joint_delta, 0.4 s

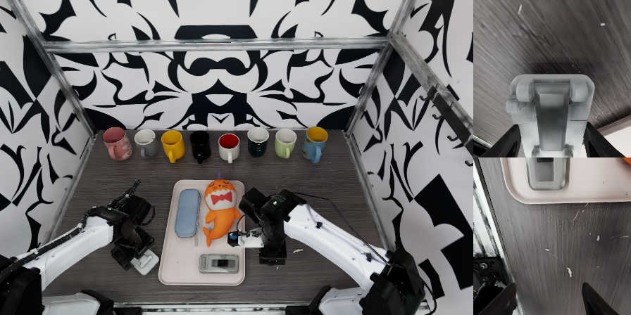R joints 44 77 64 -78 1 -45, 154 -160 132, 0 -1 -100, 100 -2 0, 68. L joints -22 75 41 -55 -1 -73, 175 235 38, 0 0 -100, 78 -63 -1, 65. Camera -118 -64 897, 62 -1 -78, -1 -100 0

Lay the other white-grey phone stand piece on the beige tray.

R500500500500500500501 L499471572400499499460
